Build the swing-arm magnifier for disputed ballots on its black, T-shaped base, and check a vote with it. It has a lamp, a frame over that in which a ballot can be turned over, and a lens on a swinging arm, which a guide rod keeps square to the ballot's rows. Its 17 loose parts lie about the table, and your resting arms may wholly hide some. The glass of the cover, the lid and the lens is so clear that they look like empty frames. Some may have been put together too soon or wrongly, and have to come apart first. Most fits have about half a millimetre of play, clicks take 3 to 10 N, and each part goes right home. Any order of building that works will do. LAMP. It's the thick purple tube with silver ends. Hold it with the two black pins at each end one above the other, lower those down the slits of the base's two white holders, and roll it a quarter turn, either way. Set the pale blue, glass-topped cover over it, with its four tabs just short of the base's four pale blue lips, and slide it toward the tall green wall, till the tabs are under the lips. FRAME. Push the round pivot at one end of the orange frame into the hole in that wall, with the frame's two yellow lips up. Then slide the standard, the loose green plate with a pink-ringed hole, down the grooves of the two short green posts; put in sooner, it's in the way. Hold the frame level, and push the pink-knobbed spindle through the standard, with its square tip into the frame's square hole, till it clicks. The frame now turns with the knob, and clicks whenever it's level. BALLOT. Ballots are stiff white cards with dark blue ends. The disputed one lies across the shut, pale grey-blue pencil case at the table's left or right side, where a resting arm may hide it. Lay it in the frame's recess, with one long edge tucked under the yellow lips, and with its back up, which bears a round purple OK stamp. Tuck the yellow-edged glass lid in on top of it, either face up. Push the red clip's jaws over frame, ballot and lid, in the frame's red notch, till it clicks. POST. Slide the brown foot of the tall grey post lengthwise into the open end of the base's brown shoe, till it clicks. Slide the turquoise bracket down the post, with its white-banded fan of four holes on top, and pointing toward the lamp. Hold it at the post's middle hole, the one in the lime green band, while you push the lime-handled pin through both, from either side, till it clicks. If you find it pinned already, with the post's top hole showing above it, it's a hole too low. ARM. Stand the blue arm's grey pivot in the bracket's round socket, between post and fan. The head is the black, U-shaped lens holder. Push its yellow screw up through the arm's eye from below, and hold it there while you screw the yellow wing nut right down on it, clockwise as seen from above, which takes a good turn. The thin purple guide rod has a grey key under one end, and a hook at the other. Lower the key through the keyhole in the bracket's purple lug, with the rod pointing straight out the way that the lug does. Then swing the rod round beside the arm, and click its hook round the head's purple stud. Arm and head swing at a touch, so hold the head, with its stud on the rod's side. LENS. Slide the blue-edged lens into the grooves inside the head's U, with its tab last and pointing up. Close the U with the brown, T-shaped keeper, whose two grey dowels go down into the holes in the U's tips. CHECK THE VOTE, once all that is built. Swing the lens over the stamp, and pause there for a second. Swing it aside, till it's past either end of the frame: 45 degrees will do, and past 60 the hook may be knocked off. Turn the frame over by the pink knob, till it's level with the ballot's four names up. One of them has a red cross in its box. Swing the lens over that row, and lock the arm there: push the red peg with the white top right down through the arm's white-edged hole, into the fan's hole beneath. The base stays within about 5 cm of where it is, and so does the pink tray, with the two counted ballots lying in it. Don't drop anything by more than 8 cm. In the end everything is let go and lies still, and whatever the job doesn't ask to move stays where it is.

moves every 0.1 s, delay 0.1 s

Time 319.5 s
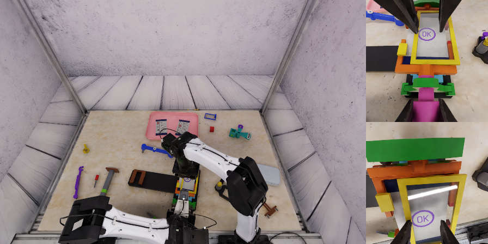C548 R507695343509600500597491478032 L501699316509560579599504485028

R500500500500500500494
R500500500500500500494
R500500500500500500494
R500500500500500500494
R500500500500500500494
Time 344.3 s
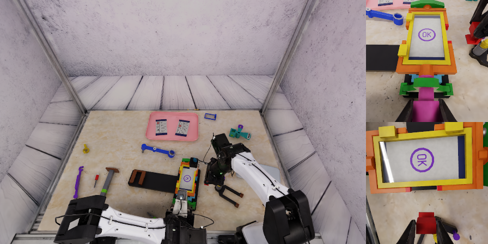C548 R525694339463593503522505597024 L500699316513560579599499485027

R483494502508494506500
R482493506507496506500
R482493508506497505500
R482494508505498505500
R482495508505499505500
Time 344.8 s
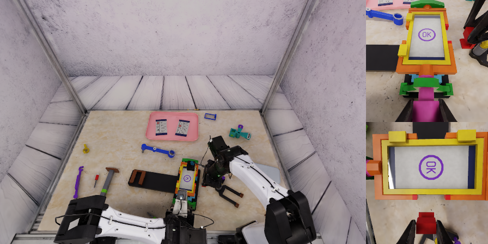C548 R523695338462592504518503598024 L500699316513560579599499485027

R483496509505499504500
R485495509505499504500
R488495508504499504500
R490494508505499504500
R491493507505498504500
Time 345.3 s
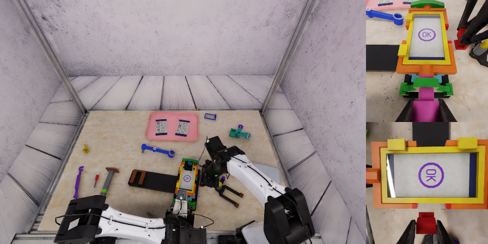C548 R520696339462592504518504598024 L500699316513560579599499485027

R491493507505498504500
R491493506505498504500
R491493506504498504500
R493494504503499503500
R495494503502499502500
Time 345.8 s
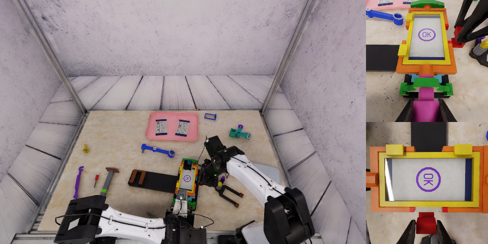C548 R519696340460591506517501598024 L500699316513560579599499485027

R497495502
R498496502
R499497501
hold
hold
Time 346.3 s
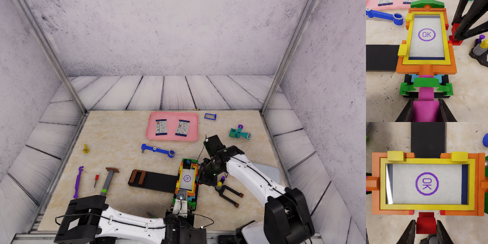C548 R518695341459591507517500599024 L500699316513560579599499485027

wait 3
R499498499500500498500
R498497499499500496500
R497497500499500495500
R498501502499501494500
R502506501498502494500
R503508500498502495500
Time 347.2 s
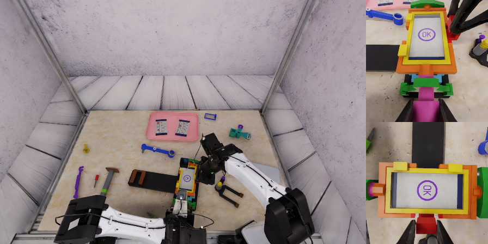C548 R515691341459591508515498599024 L500699316513560579599499485027

R503507500498502496500
R503507501498501497500
R503507501498501497500
R503507501498501497500
R504506500499501497500
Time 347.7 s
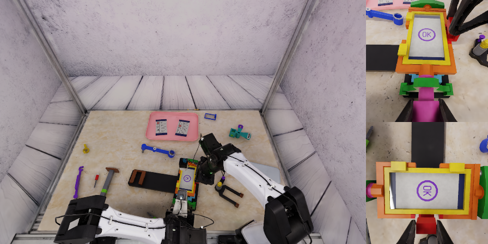C548 R515692341461592507516499599024 L500699316513560579599499485027

R503503500
R502502500
R502502499
hold
hold
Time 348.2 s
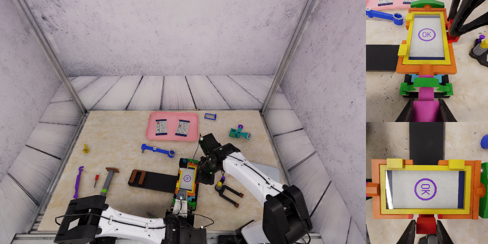C548 R516693341463593507517499599024 L500699316513560579599499485027

hold
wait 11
R498499501
R496499502
R494499503
R493499504501500501500
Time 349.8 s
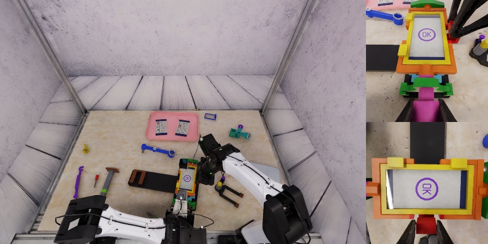C548 R516694341463593507516499599024 L500699316513560579599499485027

R493499504
R493498505500500501500
R494498505
R495497506
R495496506
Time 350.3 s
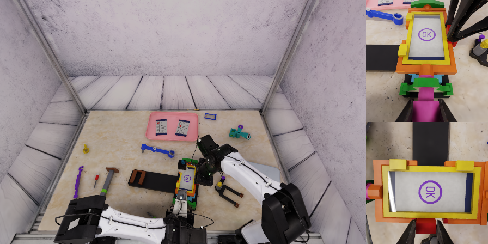C548 R515695340464593505516501599024 L500699316513560579599499485027

R495495506
R495495506
R496495506
R496495506
R496496505503500502500
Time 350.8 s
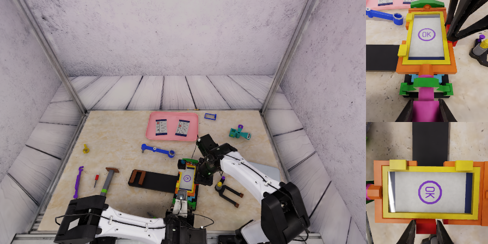C548 R515694340464593504516502599024 L500699316513560579599499485027

R496496505503500502500
R496497505503500502500
R496497505503500502500
R496497505503500502500
R496497504503500502500
R496497504502500502500
R496497504
R496497503
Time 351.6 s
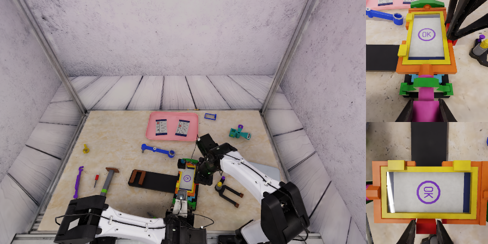C548 R515694341465593505517501599024 L500699316513560579599499485027

R497497503
R497497503
R497497503
R500498502501500501500
R503498502501500500500
R506498501500500499500
R506498501
R507497502
R508496502501500499500
R506495502
R504495501501499500500
R504496501
R504496500
R505497500
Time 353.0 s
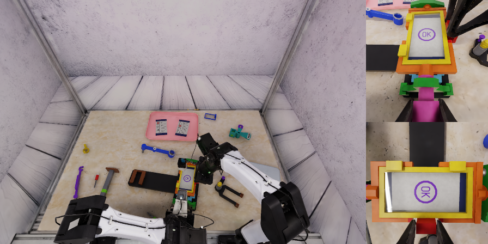C548 R515694342465593506517500599024 L500699316513560579599499485027

R505497500
R505497500
R504497500
R503497499
R503499497
R503501496
R503502495
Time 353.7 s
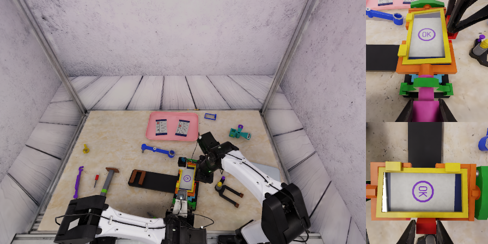C548 R515692343464593508516498599024 L500699316513560579599499485027

R503503495
R503503496497501499500
R503503496497501498500
R503503495
R503503496
R503503496
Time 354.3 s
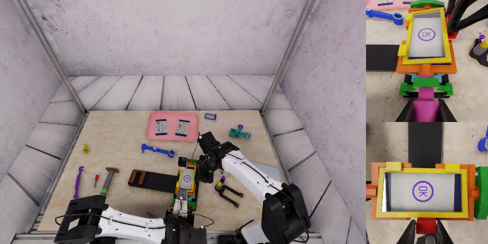C548 R515692343463593508516498599024 L500699316513560579599499485027

R503503496
R503503496
R503503497
R502503498
R502503499
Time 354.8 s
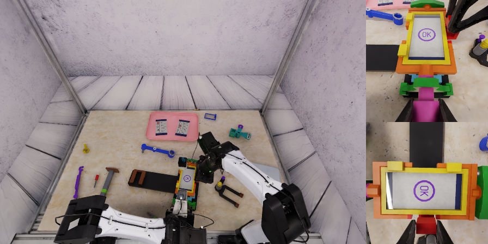C548 R515692342463593507516499599024 L500699316513560579599499485027

R502503500
R502502500
R502502501
R501502501
R501502501
hold
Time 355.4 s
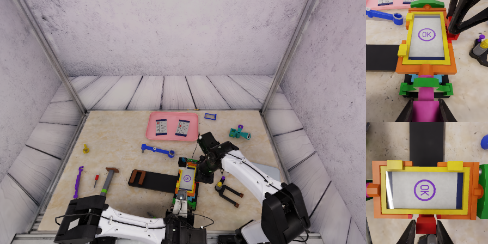C548 R515692342464593506517500599024 L500699316513560579599499485027

hold
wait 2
R499501499
R498502498
R499502498
R499502498
